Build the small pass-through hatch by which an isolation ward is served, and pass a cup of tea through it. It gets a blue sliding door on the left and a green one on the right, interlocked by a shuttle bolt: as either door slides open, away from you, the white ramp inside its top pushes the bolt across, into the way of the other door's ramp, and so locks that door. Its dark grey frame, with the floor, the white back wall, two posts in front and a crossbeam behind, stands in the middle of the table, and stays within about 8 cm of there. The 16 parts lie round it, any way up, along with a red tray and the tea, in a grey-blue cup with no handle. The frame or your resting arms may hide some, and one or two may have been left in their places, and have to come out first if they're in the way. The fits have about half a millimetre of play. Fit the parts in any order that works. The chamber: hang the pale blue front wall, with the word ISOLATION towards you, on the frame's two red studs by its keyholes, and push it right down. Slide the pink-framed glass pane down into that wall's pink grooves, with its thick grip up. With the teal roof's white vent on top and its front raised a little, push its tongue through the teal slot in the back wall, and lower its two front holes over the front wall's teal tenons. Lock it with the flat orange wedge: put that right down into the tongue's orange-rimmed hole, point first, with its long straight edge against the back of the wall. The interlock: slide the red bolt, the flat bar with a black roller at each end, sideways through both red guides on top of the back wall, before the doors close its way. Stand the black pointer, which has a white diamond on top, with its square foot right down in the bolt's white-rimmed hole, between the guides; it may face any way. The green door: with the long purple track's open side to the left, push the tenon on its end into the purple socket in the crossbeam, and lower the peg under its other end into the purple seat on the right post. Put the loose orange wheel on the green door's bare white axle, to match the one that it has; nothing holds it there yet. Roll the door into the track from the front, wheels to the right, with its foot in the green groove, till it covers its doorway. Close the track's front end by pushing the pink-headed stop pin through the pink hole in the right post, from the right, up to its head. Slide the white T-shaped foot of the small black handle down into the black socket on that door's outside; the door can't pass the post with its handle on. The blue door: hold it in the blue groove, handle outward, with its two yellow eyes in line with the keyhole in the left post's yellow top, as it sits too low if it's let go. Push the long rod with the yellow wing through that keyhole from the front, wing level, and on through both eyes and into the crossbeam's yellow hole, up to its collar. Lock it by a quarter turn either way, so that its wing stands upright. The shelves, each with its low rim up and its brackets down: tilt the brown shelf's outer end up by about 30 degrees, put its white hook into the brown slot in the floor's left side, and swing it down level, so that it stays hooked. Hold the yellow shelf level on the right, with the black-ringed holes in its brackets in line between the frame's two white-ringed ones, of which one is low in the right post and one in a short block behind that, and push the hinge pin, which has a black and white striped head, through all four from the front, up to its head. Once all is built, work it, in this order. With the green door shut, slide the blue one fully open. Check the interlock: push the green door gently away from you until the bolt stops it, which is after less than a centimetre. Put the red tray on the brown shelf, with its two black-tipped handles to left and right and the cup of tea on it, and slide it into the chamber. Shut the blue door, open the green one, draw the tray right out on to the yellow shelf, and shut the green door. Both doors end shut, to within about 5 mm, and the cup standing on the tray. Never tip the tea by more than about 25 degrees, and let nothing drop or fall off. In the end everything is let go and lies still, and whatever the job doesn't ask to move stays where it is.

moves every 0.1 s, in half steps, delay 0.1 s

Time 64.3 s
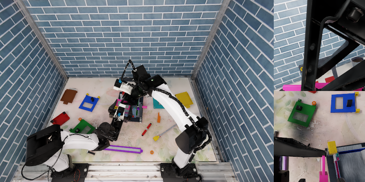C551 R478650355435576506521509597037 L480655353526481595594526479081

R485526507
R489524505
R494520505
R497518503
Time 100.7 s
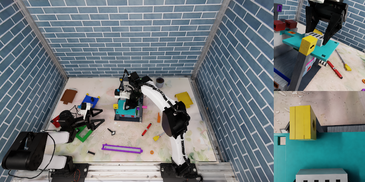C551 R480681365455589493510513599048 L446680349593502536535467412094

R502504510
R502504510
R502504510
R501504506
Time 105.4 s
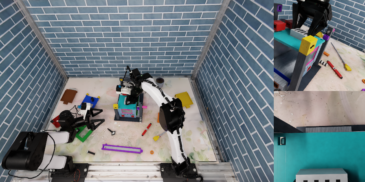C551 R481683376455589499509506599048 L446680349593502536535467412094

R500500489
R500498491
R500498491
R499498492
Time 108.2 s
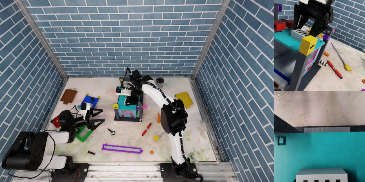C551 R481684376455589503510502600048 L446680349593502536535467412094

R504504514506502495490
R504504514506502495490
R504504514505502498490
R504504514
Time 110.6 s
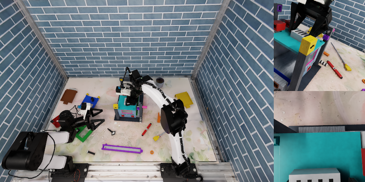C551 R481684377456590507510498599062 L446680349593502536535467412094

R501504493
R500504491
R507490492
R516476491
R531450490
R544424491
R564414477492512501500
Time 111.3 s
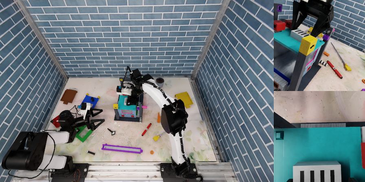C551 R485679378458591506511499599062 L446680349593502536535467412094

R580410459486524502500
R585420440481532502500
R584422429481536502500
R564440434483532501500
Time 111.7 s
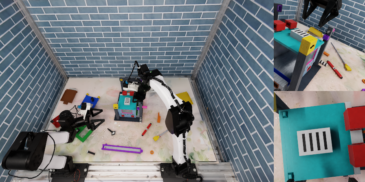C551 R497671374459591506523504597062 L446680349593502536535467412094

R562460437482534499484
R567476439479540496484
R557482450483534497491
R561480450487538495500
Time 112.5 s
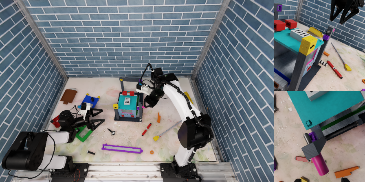C551 R516670360468595503556516581046 L446680349593502536535467412094

R567518459486552484500
R564524467488552483500
R562528472490552483500
R556528483492552482500
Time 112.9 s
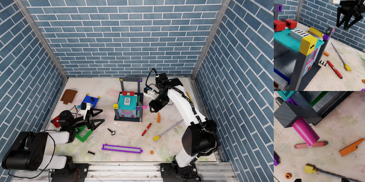C551 R526677354480598499577516562046 L446680349593502536535467412094

R553528491494554483500
R548528500494554483500
R546528504496556482500
R540528510497556484500
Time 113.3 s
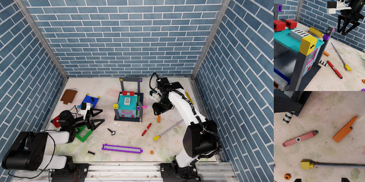C551 R532683354488599498589511544046 L446680349593502536535467412094

R538534516495556485500
R532540523495558485500
R528546527493558485500
R518548531492558488500
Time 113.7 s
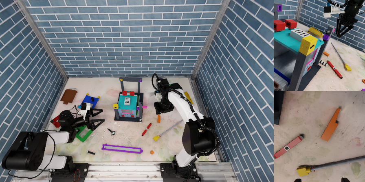C551 R536690358496600496598505517046 L446680349593502536535467412094

R513546534493556490500
R509528525497544493500
R505520526502538495500
R502510528505534496500
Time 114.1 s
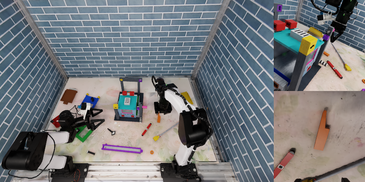C551 R538697361499600492600501497046 L446680349593502536535467412094

R500512529504530498500
R501512526504528498500
R502504519504520498500
R502500514504516498500
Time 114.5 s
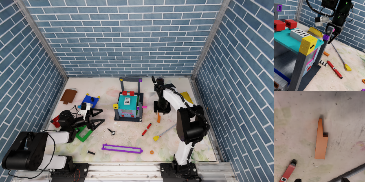C551 R537701363499600491599500487046 L446680349593502536535467412094

R504502514504514498500
R506506513504514498500
R508508512504514498500
R509510509503514497500
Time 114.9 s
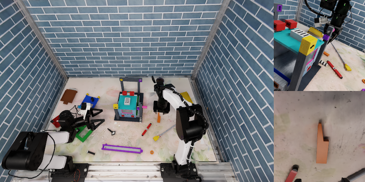C551 R537702365498600492599501483046 L446680349593502536535467412094

R509508505501510497500
R509504500499508498500
R510502498499506498500
R509500496499506498500
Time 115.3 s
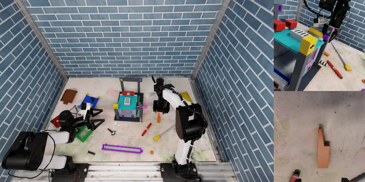C551 R537703366498600493598501481046 L446680349593502536535467412094

R507500497499506498500
R507500497499506498500
R507500497
R506500495
R505500496
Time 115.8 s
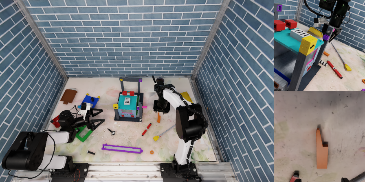C551 R538703366498600493598500478046 L446680349593502536535467412094

R503500497
hold
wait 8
R497510499
R496526500
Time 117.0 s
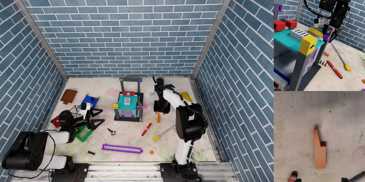C551 R539704365499600492598499478046 L446680349593502536535467412094

R495544502499498498500
R494550507
R494554511
R493546510
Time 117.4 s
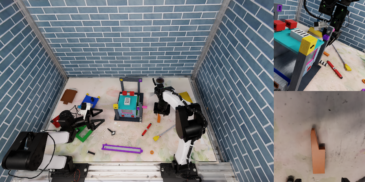C551 R539709364499600491598499478046 L446680349593502536535467412094

R493542510
R494536511
R495538509
R494538507
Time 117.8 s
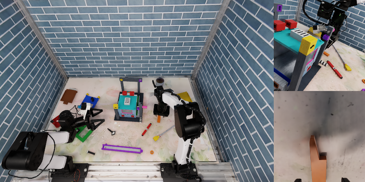C551 R539713365499600492598499478046 L446680349593502536535467412094

R494532505
R494530505
R494530505
R495534504
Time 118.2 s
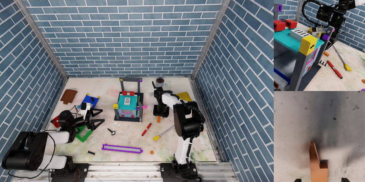C551 R539716365499600493598499478046 L446680349593502536535467412094

R496528502
R496522502
R495516502
R495516502
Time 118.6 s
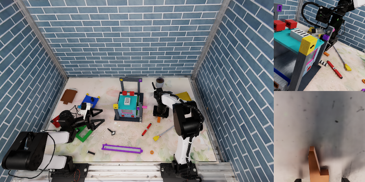C551 R539718365499600493598499478046 L446680349593502536535467412094

R496516502
R496512502
R496508502
R496502502
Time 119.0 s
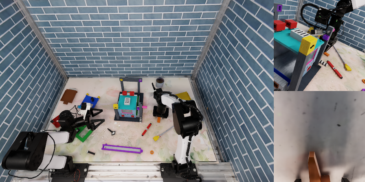C551 R539719365500600492598498478046 L446680349593502536535467412094

hold
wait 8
R496502502500502500460
R496502502500502500460
R500502500500502500475
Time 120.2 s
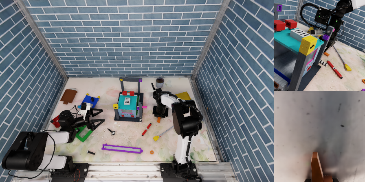C551 R538719366500600492598499478018 L446680349593502536535467412094

R502500499498502501482
R502500499498500501482
R502500499500500500482
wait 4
L514496507503498503460
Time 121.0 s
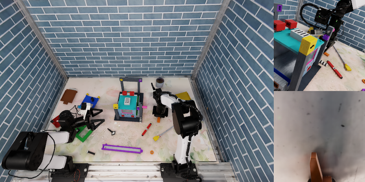C551 R538719366500600492598499478019 L446680349593502536535467412094

L527492516510496507460
L537472523521490512460
L538450531532482518478
L535432528540476521488
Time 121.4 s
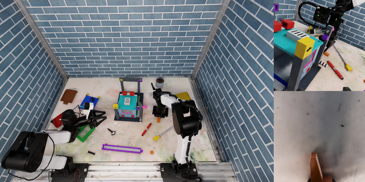C551 R538719366500600492598498478019 L452677350593503537537474411036

L531428525543472522500
L530438517538472527500
L532446512536470530500
L535454500534474535500
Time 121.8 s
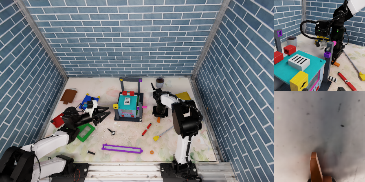C551 R538719366500600492598498478019 L459665349589503545545499411034

L536462492532474541500
R499486498 L536482484528478547500
R499470498 L537496479523482551500
R501440497 L531514477519486553500
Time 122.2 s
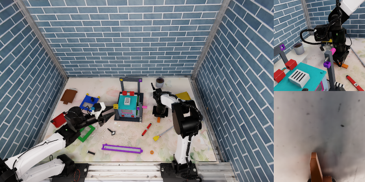C551 R538719366500600492598498478019 L469658343586511549546522414034

R505412498501502502490 L525520478517488552500
R502406504 L510520484514488542500
R512394501511510506490 L507516486513492538500
R525390493515516509490 L507512486513494534500
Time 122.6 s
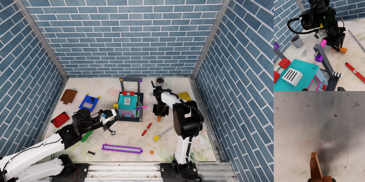C551 R539711365500600491597498478019 L474662338582527551540538416034

R534384487517522512490 L512506479513498534500
R517378490521522517490 L513508476513500534500
R496378491522520521490 L512510477513500534500
R480378494524516524490 L510512478515500533500
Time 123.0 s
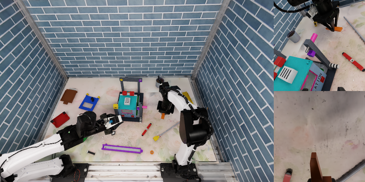C551 R543697363495600498595504468019 L478664332578537550530548417034

R464384492523512527490 L510510478515502533500
R452388491522508530490 L508510479515504533500
R442392489520504530490 L506506480517504532500
R452414491515502524490 L501500488513502523500
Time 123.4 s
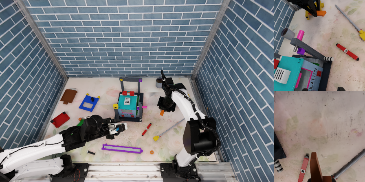C551 R539684362484598507592518464019 L481667327574547549517557419034

R444418488513496525490 L501500487513502523500
R436418485514494527490 L502500484515502524500
R426410481516492530490 L508500474516506526500
R442420484516494526490 L504496485513504518500
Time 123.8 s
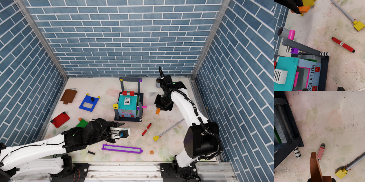C551 R530677360474596508591527468019 L482669323569554548506563422034

R441422481514492527490 L500496489514502520500
R434426475511488528490 L499496487516504521500
R418422469511482530490 L504496479518506525500
R435428477512486527490 L502496486513504518500
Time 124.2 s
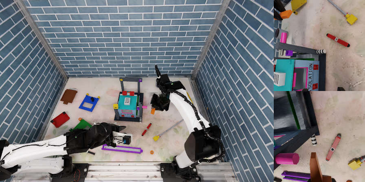C551 R521672356465593506590536473019 L483671319565558548495567426034

R437432472511484528490 L499496487515504519500
R432436465509482529490 L498494486517506523500
R425438461509478529490 L500494480518508525500
R415442453507472530490 L499494478521508528500
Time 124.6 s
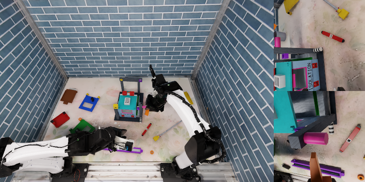C551 R510669350455589501588544483019 L485672314560563549481571432034

R417448452506470532490 L495496480524508529500
R428454458505472531490 L494494483523508527500
R431468454504470529490 L493492485523508527500
R433484449502466528490 L493490484526510528500
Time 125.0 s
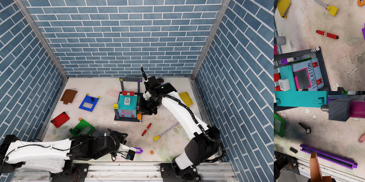C551 R501667344448585493585552491019 L485673310556566550468573439034

R438492451502468523490 L492488486524508524500
R446504450502468523490 L490488487524508524500
R449516451502466523490 L489486490527508525500
R454520451501466522490 L491484491526508523500
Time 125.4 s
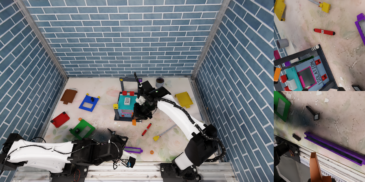C551 R493672336445581480583556501019 L485673306551567553455574450034

R462516454502468523490 L492484493525508522500
R467512462504472523490 L492484497522506519500
R474512466503476521490 L493482499520504515500
R476504471504480518490 L494482501518504511500
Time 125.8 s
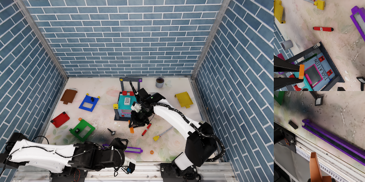C551 R490679328445578470580560509019 L485673304548567557445573459034

R477498478504482518490 L494482501516502510500
R480494480504484518490 L495484502513502509500
R483490488505488515490 L497484503511500506500
R484488485503488516490 L495486504511500504500
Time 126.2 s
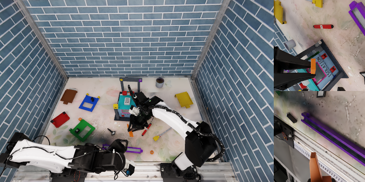C551 R488682325445576466577562514019 L484672303546567559441572465034

R484484483503490516490 L496484502511500504500
R485486481503488516490 L496484502511500504500
R484484479503488516490 L496484502511500506500
R485480481503488516490 L497484503511500504500
